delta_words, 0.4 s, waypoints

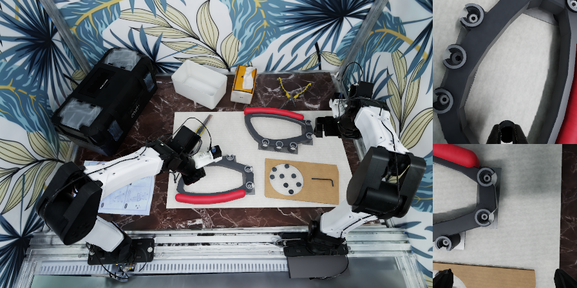R 390 758 474, 0 95 32, 100 1 -1, 92. L -54 810 345, 43 89 13, 36 -4 -93, 13. Camera 887, -1 87 49, 100 1 0

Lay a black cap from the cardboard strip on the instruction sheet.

R right 0 tipaway 0 L left 177 up 1 away 24 tipaway 2 ccw 26 tipright 1 close 7
